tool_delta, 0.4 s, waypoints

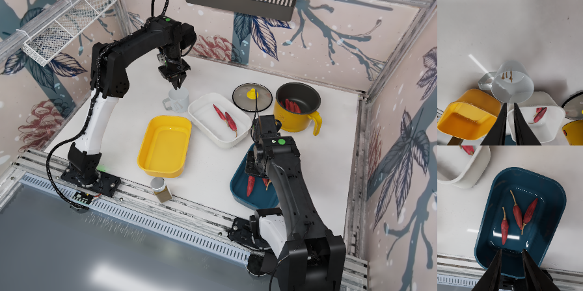R 131 716 394, 3 95 31, 98 2 -18, 34. L -161 722 770, -2 100 -3, 83 3 56, 12. Camera 842, 0 83 56, 100 0 0

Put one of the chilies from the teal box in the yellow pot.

R496504504497498500501 L500501496498501500499
